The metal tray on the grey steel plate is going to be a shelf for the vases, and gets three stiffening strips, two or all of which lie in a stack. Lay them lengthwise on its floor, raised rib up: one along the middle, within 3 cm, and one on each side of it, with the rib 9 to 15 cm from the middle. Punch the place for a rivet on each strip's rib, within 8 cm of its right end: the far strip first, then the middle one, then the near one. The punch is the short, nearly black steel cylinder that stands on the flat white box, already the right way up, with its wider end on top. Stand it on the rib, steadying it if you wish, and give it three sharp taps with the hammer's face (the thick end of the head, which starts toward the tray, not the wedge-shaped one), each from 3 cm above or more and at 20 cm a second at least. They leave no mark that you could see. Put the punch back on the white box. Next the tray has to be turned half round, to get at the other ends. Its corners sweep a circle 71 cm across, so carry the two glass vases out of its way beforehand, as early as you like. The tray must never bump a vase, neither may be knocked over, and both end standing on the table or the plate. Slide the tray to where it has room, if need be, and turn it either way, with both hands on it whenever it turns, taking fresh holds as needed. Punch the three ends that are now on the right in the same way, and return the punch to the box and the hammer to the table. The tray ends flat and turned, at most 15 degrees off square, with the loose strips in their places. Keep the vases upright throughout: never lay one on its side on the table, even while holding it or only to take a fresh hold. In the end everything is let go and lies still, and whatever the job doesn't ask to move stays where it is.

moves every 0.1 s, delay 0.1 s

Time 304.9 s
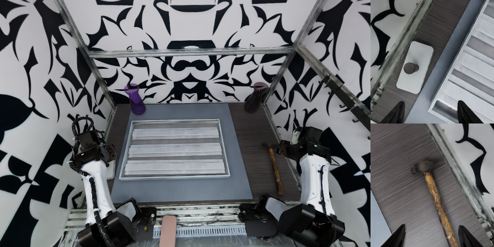C553 R623677338523587544589500454059 L405677330474587542586502550060

hold
hold
hold
hold
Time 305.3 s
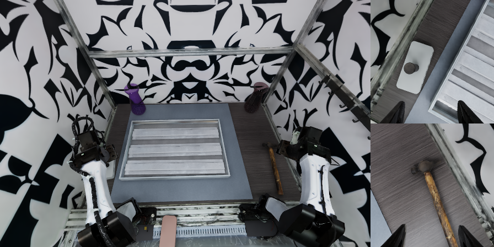C553 R623677338523587544589500454059 L405677330474587541586502550060

hold
hold
hold
hold
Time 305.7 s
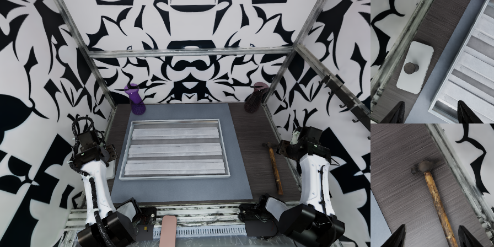C553 R623677338523587544589500454059 L405677330474587541586502550060

hold
hold
